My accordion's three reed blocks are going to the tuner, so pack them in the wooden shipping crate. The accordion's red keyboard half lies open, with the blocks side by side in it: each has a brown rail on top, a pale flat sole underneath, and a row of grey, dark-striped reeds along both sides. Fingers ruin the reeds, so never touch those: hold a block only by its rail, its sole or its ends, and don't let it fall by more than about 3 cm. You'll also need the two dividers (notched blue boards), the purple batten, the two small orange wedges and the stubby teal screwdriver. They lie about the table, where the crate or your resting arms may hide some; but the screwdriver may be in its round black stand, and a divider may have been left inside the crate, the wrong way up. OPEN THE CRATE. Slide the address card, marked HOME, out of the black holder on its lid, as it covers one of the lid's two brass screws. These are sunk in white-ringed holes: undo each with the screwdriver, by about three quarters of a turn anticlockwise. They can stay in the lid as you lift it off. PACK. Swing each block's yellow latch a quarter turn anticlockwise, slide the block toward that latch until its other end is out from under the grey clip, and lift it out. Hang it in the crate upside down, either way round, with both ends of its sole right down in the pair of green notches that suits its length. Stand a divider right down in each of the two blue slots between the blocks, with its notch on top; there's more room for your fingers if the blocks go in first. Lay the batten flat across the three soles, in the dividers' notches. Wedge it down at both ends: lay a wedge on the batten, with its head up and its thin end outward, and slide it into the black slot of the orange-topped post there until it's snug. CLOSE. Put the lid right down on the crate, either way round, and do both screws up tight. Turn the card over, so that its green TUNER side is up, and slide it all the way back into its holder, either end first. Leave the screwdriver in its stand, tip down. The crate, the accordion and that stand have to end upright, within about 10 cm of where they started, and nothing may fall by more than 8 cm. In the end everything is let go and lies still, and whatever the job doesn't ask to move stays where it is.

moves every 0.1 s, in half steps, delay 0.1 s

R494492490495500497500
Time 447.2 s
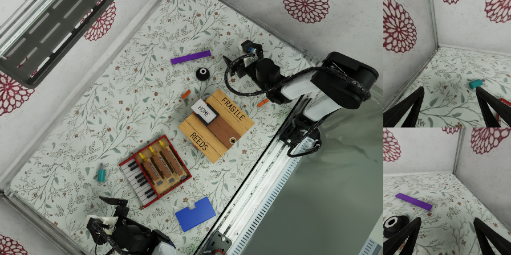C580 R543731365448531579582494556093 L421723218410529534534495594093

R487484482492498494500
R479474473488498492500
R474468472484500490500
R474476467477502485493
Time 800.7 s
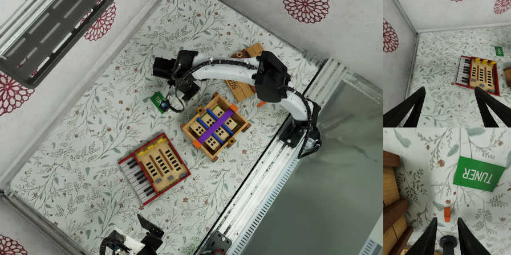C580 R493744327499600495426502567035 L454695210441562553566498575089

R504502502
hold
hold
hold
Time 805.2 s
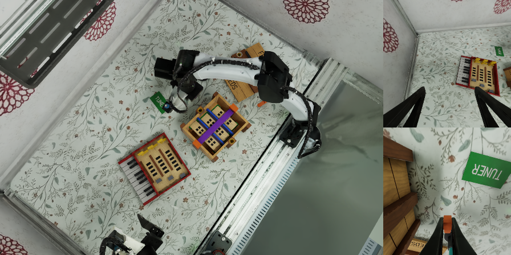C580 R497738324503600495425505566013 L454695210441562553566498575089

R584396438501510504490
R584436441498512501490
R576464448500514500490
R569474449500514503490
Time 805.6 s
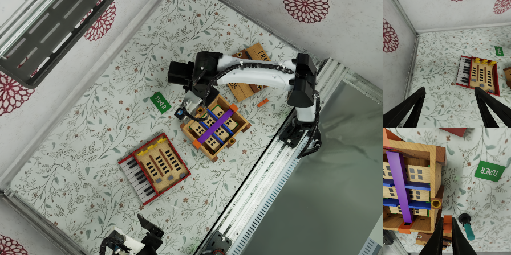C580 R509724314502600496425504566013 L454695210441562553566498575089

R564474448501514507490
R558474451502514511490
R532476470502512514490
R523482478502512514490
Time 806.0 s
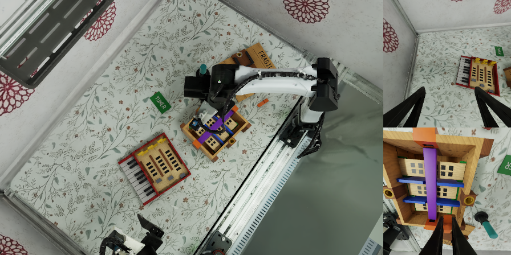C580 R522723305505600495427507568013 L454695210441562553566498575089

R518492482502512511490
R523496478501510510490
R519490479502508511490
R513488484500508513490
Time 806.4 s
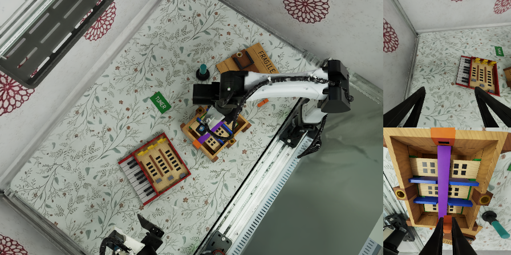C580 R527724301505600495429507570013 L454695210441562553566498575089

R505486490500508513490
R499492496502508511490
R496498498502506511490
R494504500502506511490
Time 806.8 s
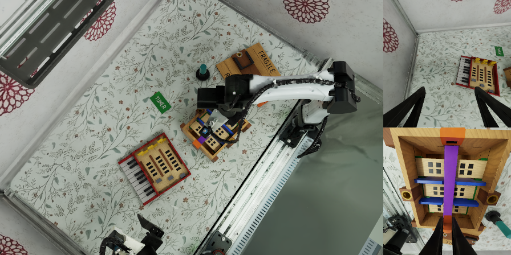C580 R529724299504600495430506571013 L454695210441562553566498575089

R494504502502506511490
R491500502502504511490
R491494502502504511490
R491490502502504511490
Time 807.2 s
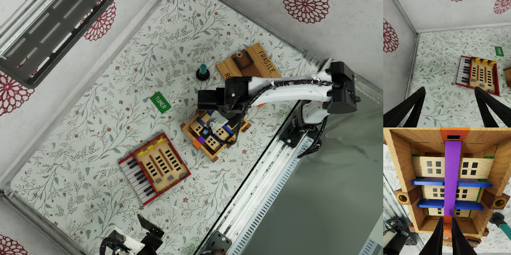C580 R529727299505600495430507572013 L454695210441562553566498575089

R493488501502504511490
R494488502501504510490
R496488501501504510490
R496488501501504510490
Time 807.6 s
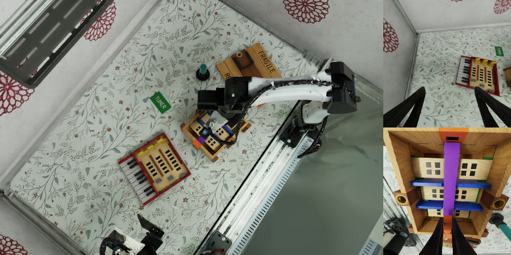C580 R529727299504600495430506572013 L454695210441562553566498575089

R496488501502504509490
R494490502501502507490
R496496501
hold
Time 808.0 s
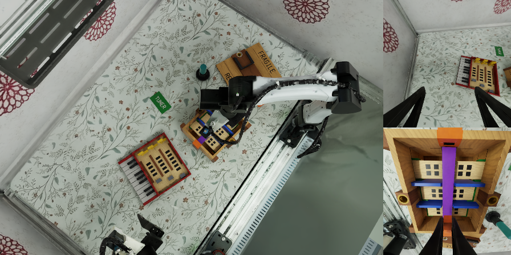C580 R528725299499600496431503573013 L454695210441562553566498575089

hold
hold
hold
R501508502
R503514500
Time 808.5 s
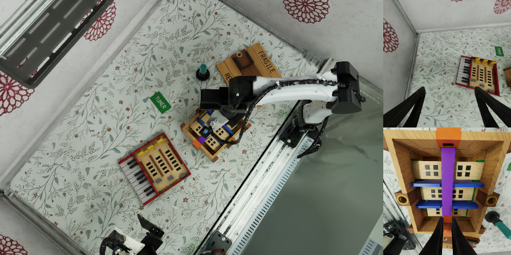C580 R528725299499600496431502573013 L454695210441562553566498575089

R503520500
R500520503
R497516503
R497512503
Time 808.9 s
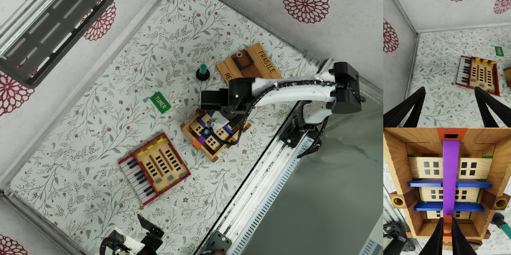C580 R529729299500600496431503573013 L454695210441562553566498575089

R497510503
R498508504
R500508506
R500508506
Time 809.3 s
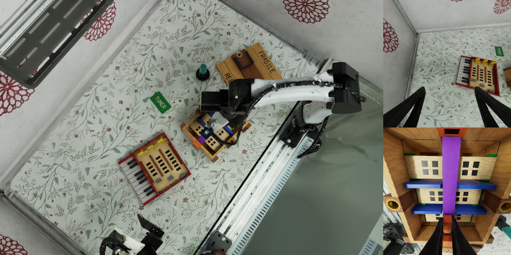C580 R529730299500600496431503573013 L454695210441562553566498575089

R502504506
R504502507
R505500512
R506498513
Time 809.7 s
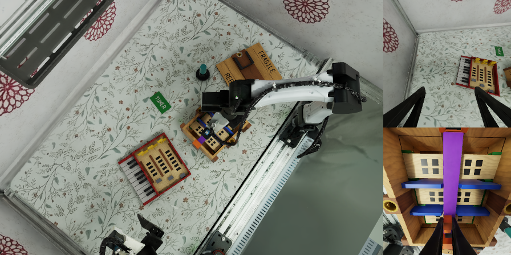C580 R530732300500600496431503573013 L454695210441562553566498575089

R506498513
R508500512
R506500510
R508500512
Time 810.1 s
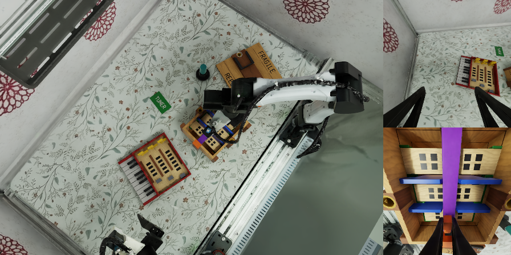C580 R531731301499600496432503573013 L454695210441562553566498575089

R506500513
R508500512
R506500510
R505500506
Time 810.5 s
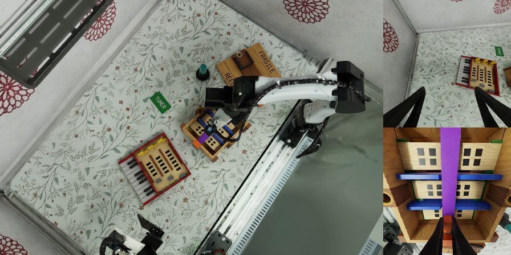C580 R532732302499600496432502573013 L454695210441562553566498575089

R504500505
R504500505
R504500505
R504500505
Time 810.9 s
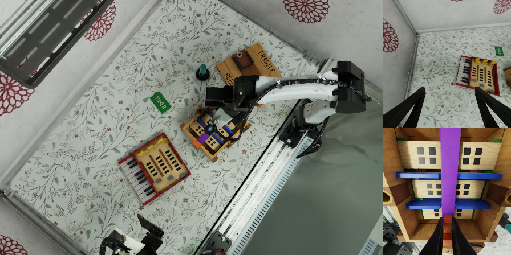C580 R532731302499600496432502573013 L454695210441562553566498575089

hold
hold
hold
hold
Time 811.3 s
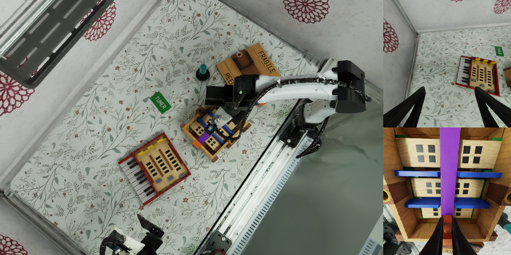C580 R532731303499600496431502572013 L454695210441562553566498575089

hold
R503502503
R504502505
R505500506
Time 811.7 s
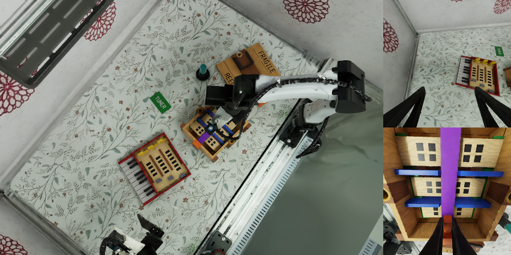C580 R532732303499600496431502572013 L454695210441562553566498575089

R507500505
R508500506
R508500506
R507500508
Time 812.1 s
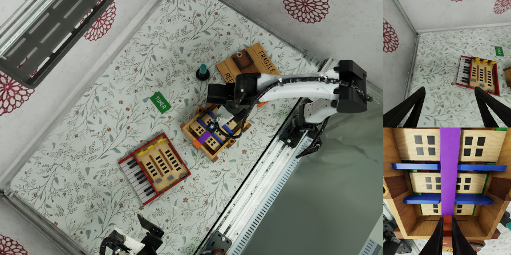C580 R534732304499600496431502573013 L454695210441562553566498575089

R503500503
hold
hold
hold
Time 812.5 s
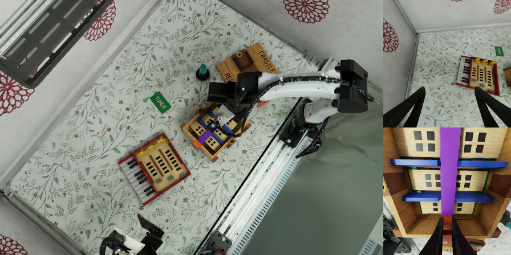C580 R534732305499600496431503572013 L454695210441562553566498575089

hold
hold
R500500500500500500515
R500500500500500500515
R500500500500500500513
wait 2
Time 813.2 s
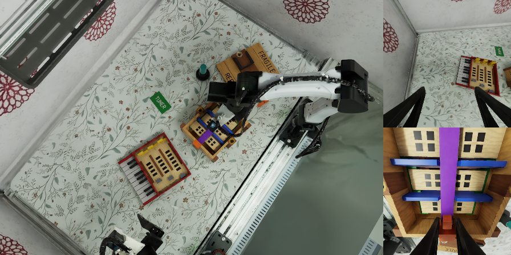C580 R534732305499600496431502572027 L454695210441562553566498575089

hold
R500486500
R502472499
R499454498
R493438501
R492450499
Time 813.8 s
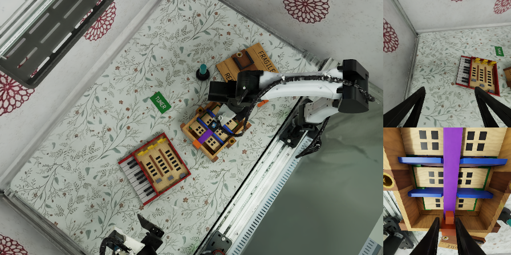C580 R535729305501600496431504572027 L454695210441562553566498575089

R497470500
R500488500
R497492500
R493492501
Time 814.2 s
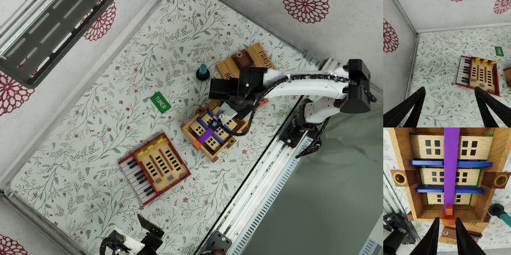C580 R535725305500600496431503572027 L454695210441562553566498575089

R490492501
R490492501
R493494501
R496498501
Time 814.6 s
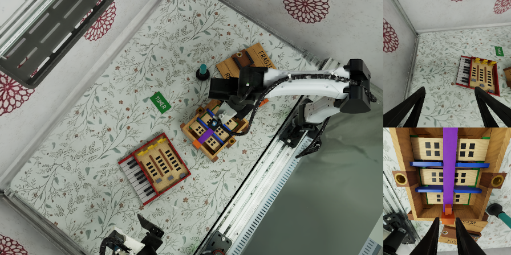C580 R535724305499600496431503572027 L454695210441562553566498575089

hold
hold
hold
hold
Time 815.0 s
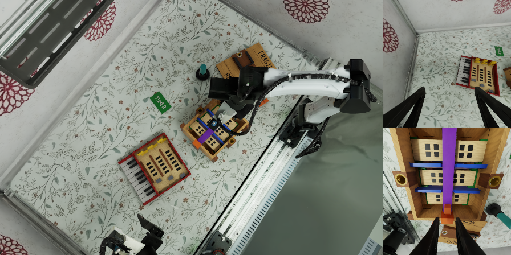C580 R534723305499600496431502572027 L454695210441562553566498575089

hold
R521502509500504500500
R541502517500506500500
R569502528499510498500
R586502529500512500500
R591502530500512497500
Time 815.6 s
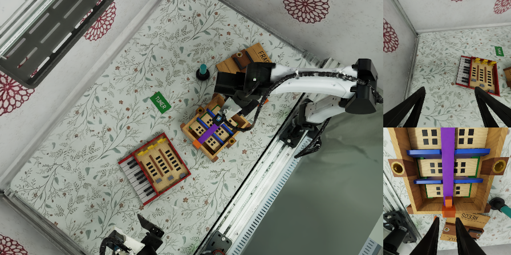C580 R540723309498600496435502576027 L454695210441562553566498575089

R570506517500506497500
R569508520499506496505
R576512521499506496505
R590512528499510496500
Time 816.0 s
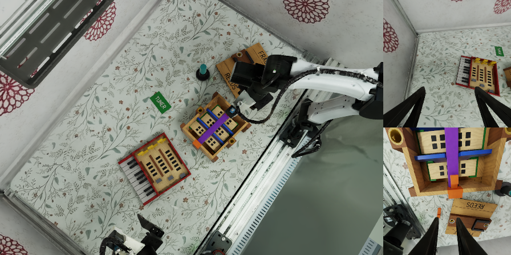C580 R551722314497600497440501580031 L454695210441562553566498575089

R572510517499504496500
R567524514499502496500
R570542514498502494500
R581556520498506494500
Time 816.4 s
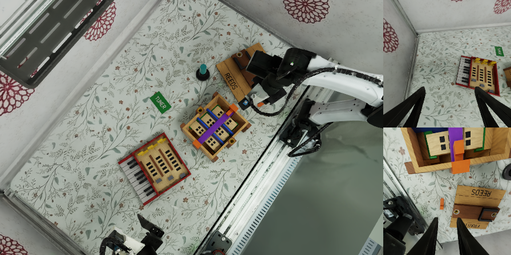C580 R563723318497600497445501583032 L454695210441562553566498575089

R554540514
R530548511500498500500
R516554507
R518564506
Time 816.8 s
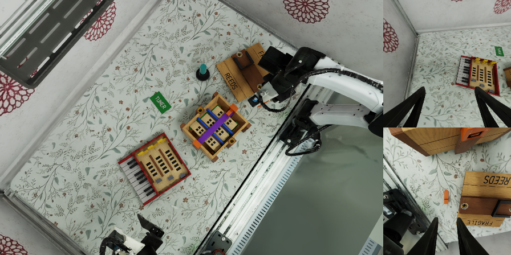C580 R572730321499600496449503586032 L454695210441562553566498575089

R514554507501498502500
R507544508
R502534506
R501530504
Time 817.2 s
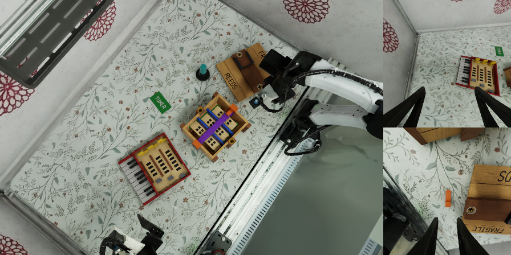C580 R575737321500600495449504586032 L454695210441562553566498575089

R501530502
R503530500501500502500
R504532499
R506530498
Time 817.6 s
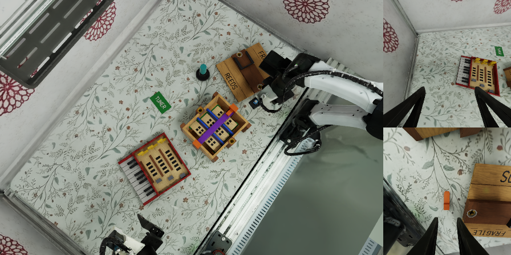C580 R575740322499600497448502585032 L454695210441562553566498575089

R506530498
R506524498
R505518496
R505514496
